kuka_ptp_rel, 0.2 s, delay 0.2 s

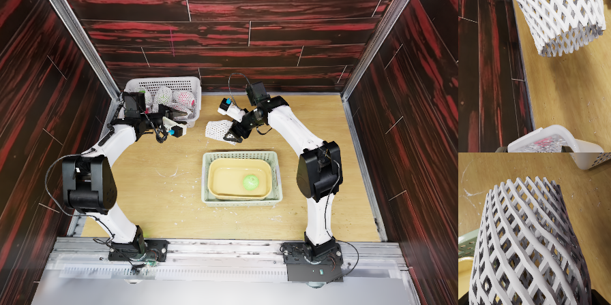R joints 23 118 104 -49 -35 -33, 407 -14 169, 10 67 -73, 92 -34 -19, 71. L joints -2 102 72 -11 51 103, 448 161 194, 45 -79 -42, -51 17 -85, 33. Camera -102 -33 916, 49 2 -87, 2 -100 -2

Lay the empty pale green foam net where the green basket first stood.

R: PTP_REL {A1 -2.58, A2 -3.23, A3 -5.44, A4 4.02, A5 2.26, A6 3.08}
R: GRIP(68.2)
L: PTP_REL {A1 0.95, A2 6.08, A3 9.99, A4 -8.06, A5 -3.77, A6 0.46}
L: GRIP(49.5)
